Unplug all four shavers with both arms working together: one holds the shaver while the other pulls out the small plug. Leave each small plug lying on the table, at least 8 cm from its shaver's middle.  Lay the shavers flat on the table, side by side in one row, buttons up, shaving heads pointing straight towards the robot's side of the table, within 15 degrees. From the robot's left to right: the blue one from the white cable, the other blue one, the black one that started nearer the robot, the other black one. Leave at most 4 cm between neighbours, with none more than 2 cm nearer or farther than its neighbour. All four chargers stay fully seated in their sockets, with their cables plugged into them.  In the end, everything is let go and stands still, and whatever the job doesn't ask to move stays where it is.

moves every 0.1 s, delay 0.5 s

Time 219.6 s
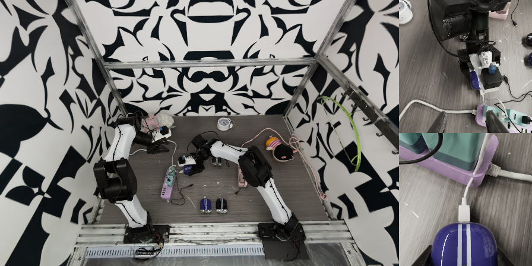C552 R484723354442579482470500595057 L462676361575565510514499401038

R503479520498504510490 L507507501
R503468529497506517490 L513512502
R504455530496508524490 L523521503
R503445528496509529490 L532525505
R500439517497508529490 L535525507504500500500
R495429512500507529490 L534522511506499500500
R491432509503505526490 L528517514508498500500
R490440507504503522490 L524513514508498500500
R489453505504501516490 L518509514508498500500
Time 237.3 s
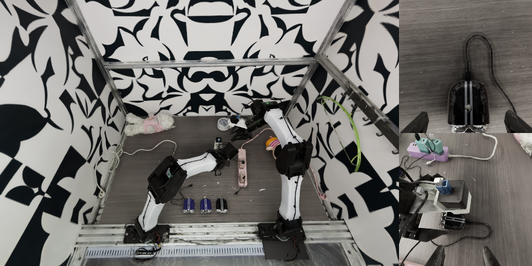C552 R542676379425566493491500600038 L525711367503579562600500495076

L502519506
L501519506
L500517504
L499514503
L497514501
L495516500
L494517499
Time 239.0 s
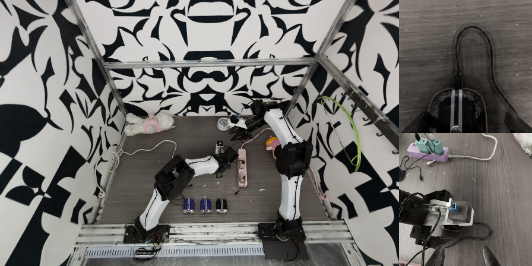C552 R542676379425566493491500600038 L528721370504578563600499495076

L497503498
L498502499
L499501500
hold
hold
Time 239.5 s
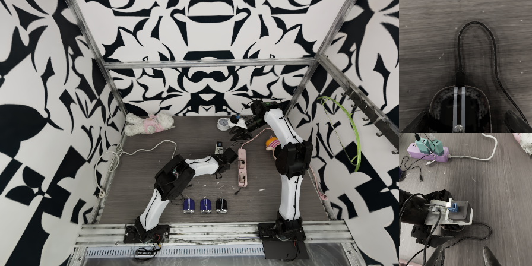C552 R542676379425566493491501600038 L527723369503578562600500495076

hold
hold
L500500499499500500465
L500500500499500500465
L500499500500500500481
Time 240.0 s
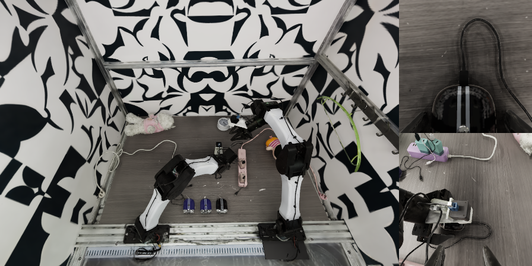C552 R542676378425566493491500600038 L527724369503578562600500495076

L501499500500500500485
L500499500500500500485
L500499500500500500485
L500497500
L500494500
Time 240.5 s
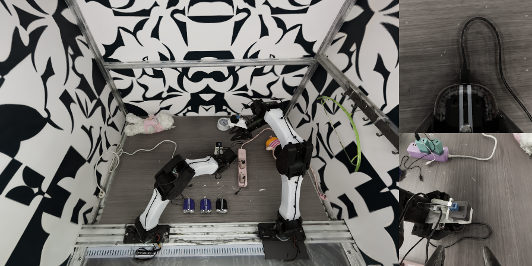C552 R542676379425566493491500600038 L527724369503579562600500495057

L500488500501505499490
L500481501502510498490
L499475501505519495490
L499468502507527492490
L502461505510532489490
L509455510513536486490
L514449513516539483490
L516446513517540482490
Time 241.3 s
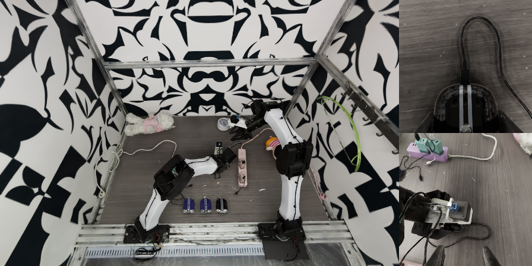C552 R542676379425566494491500600038 L526724368506579561599501489057

L514446513518541482490
L513446511519542482490
R496503499 L511448509519543482490
R493506499 L509450506519544482490
R483514498 L507451504519544482490
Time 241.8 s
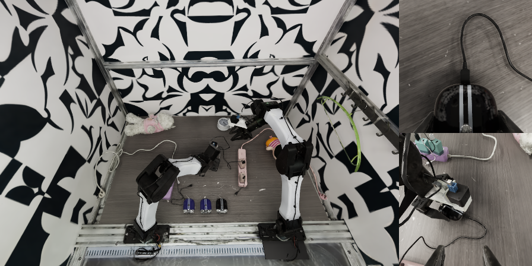C552 R542676379425566494491500600038 L519721368531578554590495456057

R475520499 L506452503519544482490
R465526498 L506455503518541483490
R460529500 L506463501516539484490
R464527503503500501500 L505474495512533487490
R469523506504501501500 L505479492510528489490
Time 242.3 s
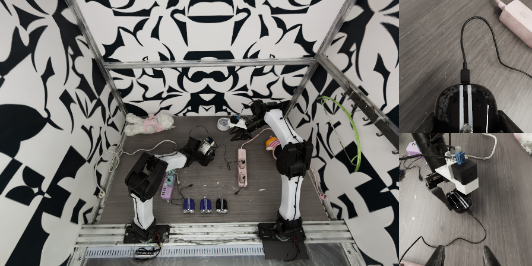C552 R542677379425566494492501600038 L515714372563567540562488422057

R475518508505501501500 L506480490508521491490
R479517507504501501500 L507480492507516492490
R483514506503501501500 L507481494506511493490
R486512504 L507482497505508493490
R490509503 L506483499504506494490
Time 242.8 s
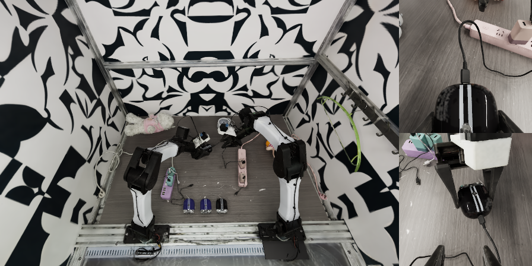C552 R530689375426566491491504599038 L512706376583553519526493404057

R493507502 L506483500504505494490
R494505502 L505485501504504495490
R495505501 L503490501502502496490
R495505500 L502493501
R496505500 L501495502
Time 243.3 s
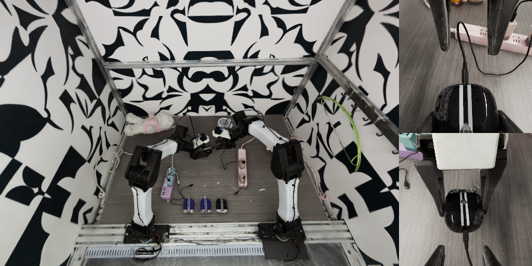C552 R524694376425566494492500600038 L512705374586550509513496401057

R498505500 L501496502
R499505500 L500497502
R500505500 L500498502
R500505500 L500498501
R500505500
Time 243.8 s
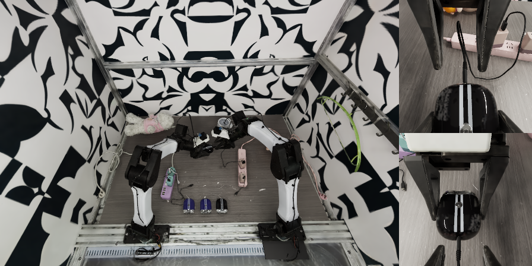C552 R523694377425565495492499600038 L513702373589545506508497400057

R500505500
R500503500
hold
hold
hold
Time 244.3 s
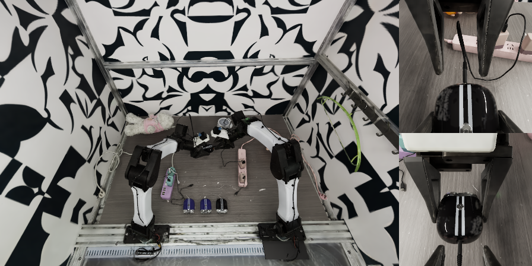C552 R522694377425565495492499600038 L513701374589545507508498400057

R500499500500500500462
R500499500500500500462
R500499500500500500486
R500499502
R500499502
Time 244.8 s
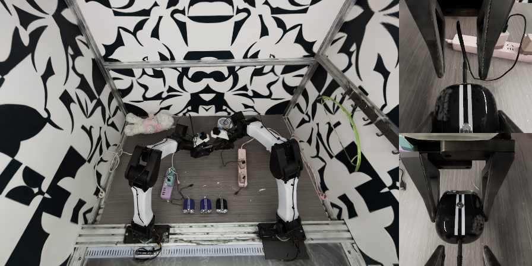C552 R522695377425566494492500600038 L513701374589545507509497400057

R500499502
R502499502 L498500499
R505498501 L496500499
R509497502 L492501498
R513496502 L487503498
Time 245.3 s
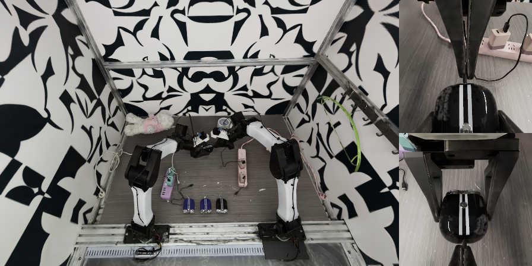C552 R522695376425566493492501600004 L513701374589545507509498400057

R516495501 L482504497
R521494502 L478505496
R526493503 L474508496
R532494504499502498497 L471511496
R535496504498503496497 L470514496497498503490
R538499505498504496497 L470516497496497503490
R528499503498503496497 L479512496497498502490
R509497495 L494508491
R498495492 L501507488498503501490
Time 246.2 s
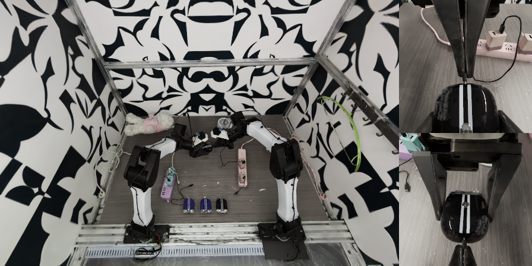C552 R521693376423563492488498599004 L512699374590542506506501400057

R498495493 L502506489498502501490
R499495495 L502505490
R500495495 L502505490
R500496496 L501504492
R500496497 L500503495
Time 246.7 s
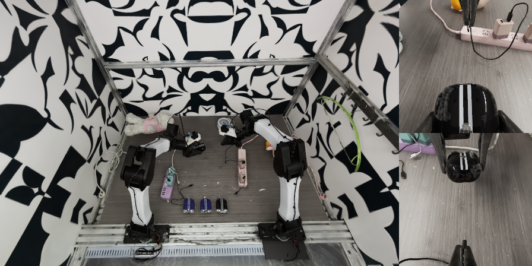C552 R532694379425566495494500600004 L502702376589544510512500401057

R499496498 L500501498
R499496499
R499496500
R500496500
R500496501
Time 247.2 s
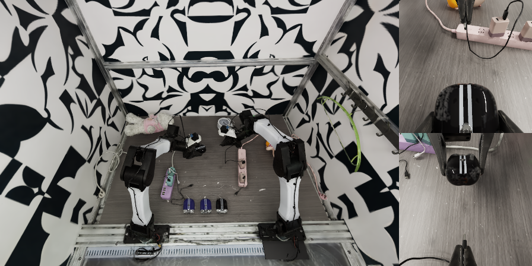C552 R532694378425566494492501600004 L503703374589545508510498401057

R500497500
R500497500
R500497500
R500497500
R500497500
R500498500
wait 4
L502499493499497501490
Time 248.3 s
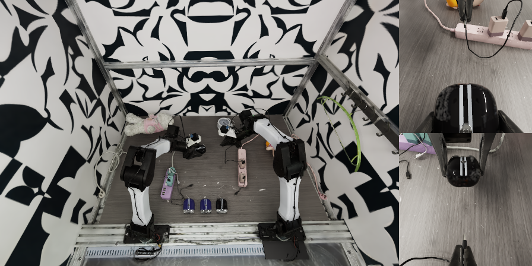C552 R532693378425566493492500600004 L503703374589545508510498401057

L503498486498493502490
L508495471496483504490
L512492466496475506490
L517491463496467507490
L519489469496461508490
R500501501 L520492475495456508490
R499502501 L518495478494452508490
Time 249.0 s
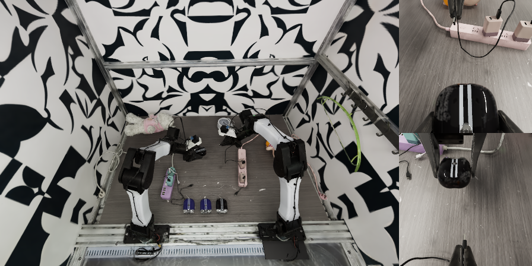C552 R532693378425566494492500600004 L503703368588546508512495401057

R497507502501499496497 L518499481494449508490
R495512504501499493497 L516503481494447508490
R493521506502498488497 L515507482494446509490
R493529507501497484497 L516505484495444509490
R496540507500498481497 L521504488496444509490
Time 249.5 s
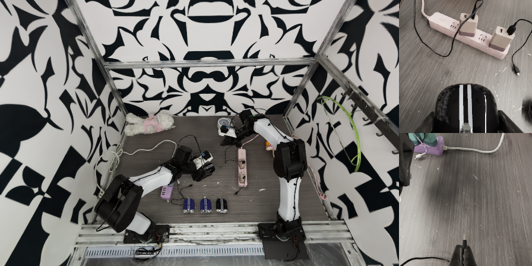C552 R532693378425566494492500600004 L514700341578557526538491408057

R500548504498498479497 L520509486497444509490
R504549502498498478497 L517516484498446510490
R505547503499498478497 L515521482499447512490
R506545503499498479497 L512528484501454512490
R507545502499498480497 L509532486503460511490
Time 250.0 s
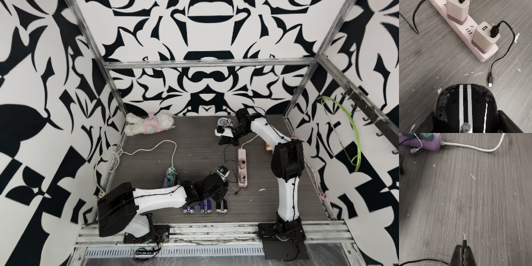C552 R528693379430572496488495599004 L530701321553570547574489433057

R508545501499499484497 L498536494505471510490
R508544500498499487497 L494536500507479509490
R507542500498500491497 L489530508508487508490
R506543500498500493497 L490524512509491506490
R505540498497500494497 L492517513510495504490
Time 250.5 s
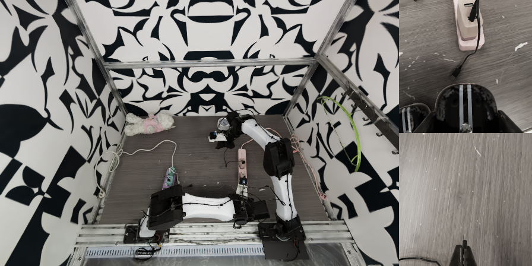C552 R527705380447585495484496599004 L549708307519581556597491479057

R504535499498500495497 L493514513510496504490
R503528499498500496497 L493513513510497505490
R503524498498500496497 L493511513510497505490
R503521498497500496497 L492510513510498506490
R503521497497500496497 L492509513510498506490
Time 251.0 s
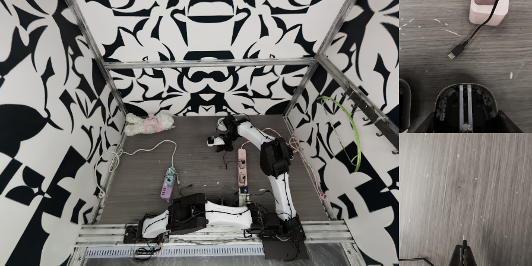C552 R528714380455589495483497599004 L551719302505583555600496498057

R503521497497500496497 L492509513510498506490
R503521497497500496497 L492509513510498506490
R503519496497500496497 L492507511509498505490
R503513497497500497497 L494502509507499504490
R502505498 L496497507505499502490
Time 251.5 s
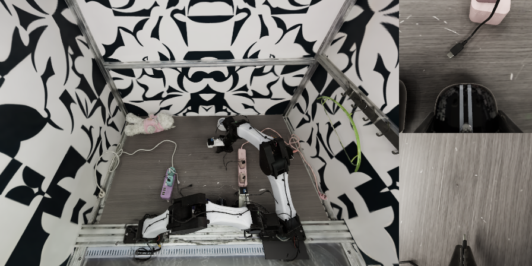C552 R528717381455589496483496599004 L551720303505583555600495499057

L497497505503500501490
R500497500 L498498503
R500497500
R500497500
R500497500
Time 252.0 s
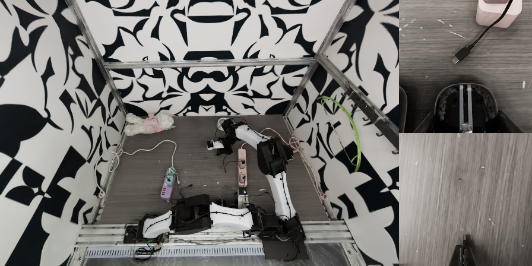C552 R528723380459591493483500599004 L550723305501580560600499500057

R500497501
R500497501
R499497501
hold
hold
